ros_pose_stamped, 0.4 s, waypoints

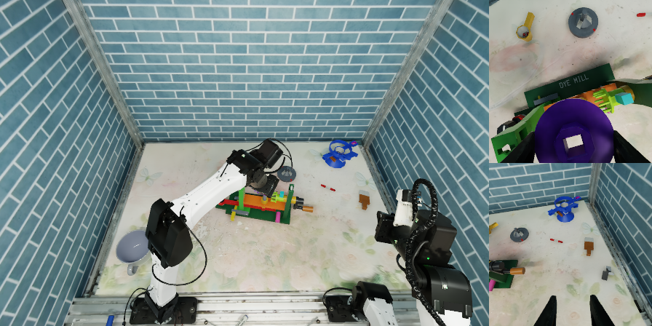R 186 -342 291, 84 -16 -53, -19 -98 0, 32. L 352 -6 209, 41 -20 -89, -49 -87 -3, 72. Camera -126 62 903, 64 -1 -77, -1 -100 1
right_pose: {position: {x: 0.1860, y: -0.3416, z: 0.2907}, orientation: {x: 0.869, y: -0.085, z: 0.485, w: 0.046}}
right_gripper: {position: 0.0317}
left_pose: {position: {x: 0.3519, y: -0.0061, z: 0.2091}, orientation: {x: 0.939, y: -0.249, z: 0.232, w: 0.043}}
left_gripper: {position: 0.0721}

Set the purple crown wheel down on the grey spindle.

right_pose: {position: {x: 0.1861, y: -0.3417, z: 0.2908}, orientation: {x: 0.869, y: -0.086, z: 0.485, w: 0.046}}
left_pose: {position: {x: 0.3545, y: -0.0241, z: 0.2158}, orientation: {x: 0.927, y: -0.268, z: 0.253, w: 0.073}}
left_gripper: {position: 0.0579}
